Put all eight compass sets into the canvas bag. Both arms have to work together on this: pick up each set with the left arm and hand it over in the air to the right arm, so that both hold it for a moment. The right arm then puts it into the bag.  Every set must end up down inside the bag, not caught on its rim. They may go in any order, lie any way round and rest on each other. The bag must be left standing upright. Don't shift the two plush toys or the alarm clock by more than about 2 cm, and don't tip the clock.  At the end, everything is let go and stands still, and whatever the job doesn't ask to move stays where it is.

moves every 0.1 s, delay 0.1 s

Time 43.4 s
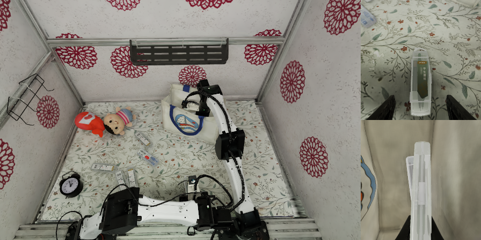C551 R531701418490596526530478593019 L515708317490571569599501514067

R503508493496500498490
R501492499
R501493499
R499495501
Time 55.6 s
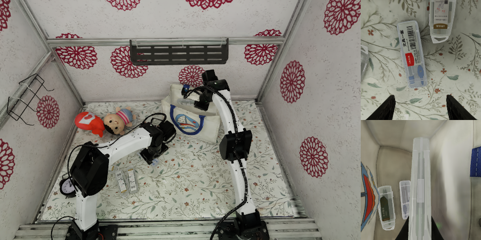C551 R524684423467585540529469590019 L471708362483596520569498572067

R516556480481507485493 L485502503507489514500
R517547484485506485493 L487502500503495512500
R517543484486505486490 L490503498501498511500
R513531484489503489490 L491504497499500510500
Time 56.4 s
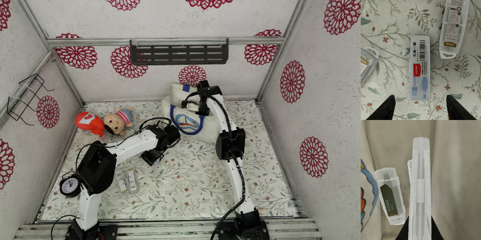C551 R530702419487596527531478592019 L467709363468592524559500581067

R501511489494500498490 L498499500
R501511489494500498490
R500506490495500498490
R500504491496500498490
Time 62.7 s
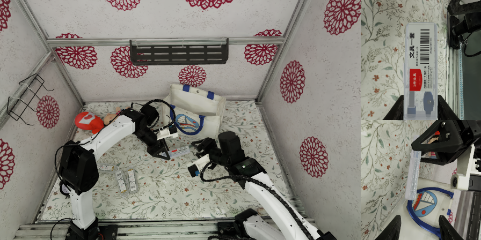C551 R518669350435552556466415540051 L491684350562572471513453412040

L504480502504502490490
L503481502504501491490
L503484501503501493490
L502489500502501496490
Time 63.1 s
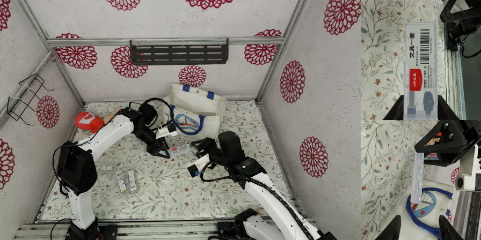C551 R518669349435551556466414539051 L491681351567569472509455411040

L502496500
hold
hold
hold
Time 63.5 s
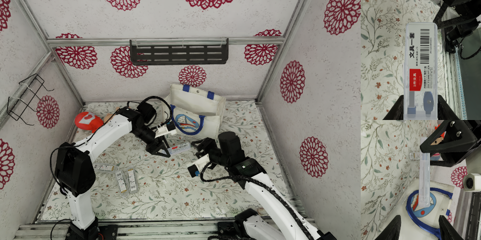C551 R518669349435551556466414539051 L492679350569567472507456410040

hold
hold
L500503500
L499504500
L499504499
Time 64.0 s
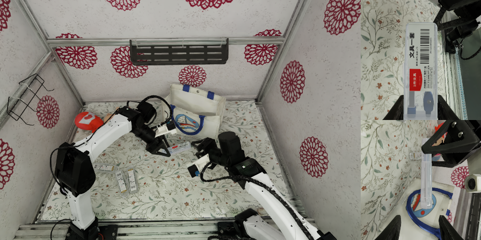C551 R518669349435551556466414539051 L492678351569567473506457410040

L500504500
L500504500
L500504500
L500504500
L500504500
L500503501
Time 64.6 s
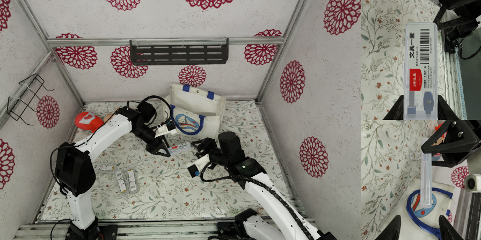C551 R518669349435552556466415540051 L492678351569567472507456410040

L499502501
hold
hold
hold
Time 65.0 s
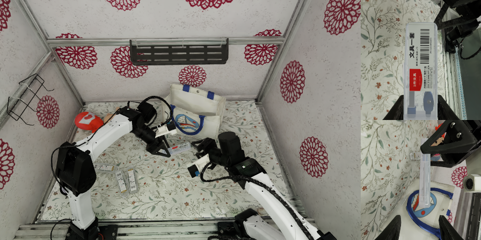C551 R518669349435552556466415540051 L492679351568567472507456411040

R491503506501500497500
R482506511501499495500
R476512519501499495500
R475511528503501498500
R480502528505502501500
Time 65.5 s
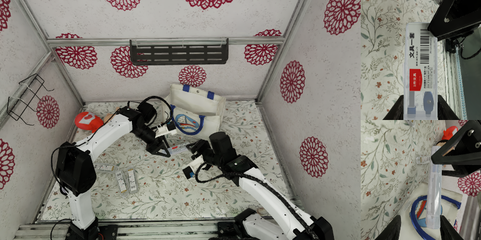C551 R512675350436557551460418542051 L492679351568568472507456410040

R483498525505503502500 L501498499
R490492518505503502500 L502498499
R494489513505502502500 L502498499
R497486510505502502460 L501498500
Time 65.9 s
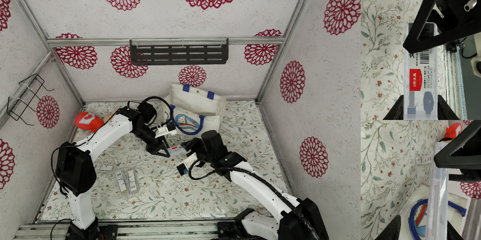C551 R508679355437558552459419542052 L491679351567569472508456410040

R497487509505501502460 L501498500
R499492507502501501478 L501497500
R501499504500501499492 L500498500
R501499503501501499493 L500498500
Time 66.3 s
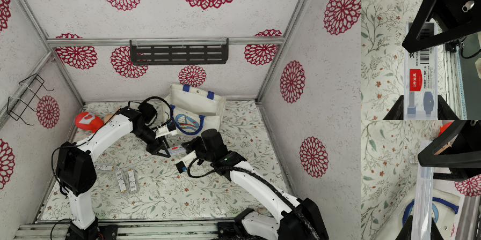C551 R507676357436554555462416539018 L492679350567568472507456410040

R500500503501500499493
R501501502
R500501502
hold
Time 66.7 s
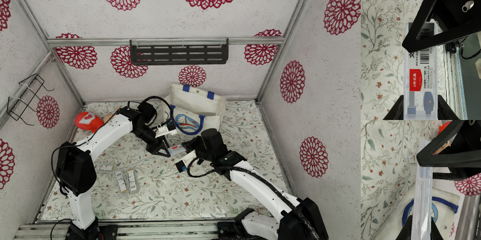C551 R507676357436554555463416539018 L492679351568568472507456410040

hold
L500499498500500500528
L500499499500500500528
L500499499500500500525
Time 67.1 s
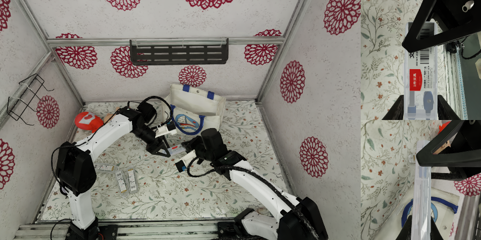C551 R507676357436554555461416539017 L492679351568568472507456410053

R500496500500500501504
R499494500
R499494500
R498493500
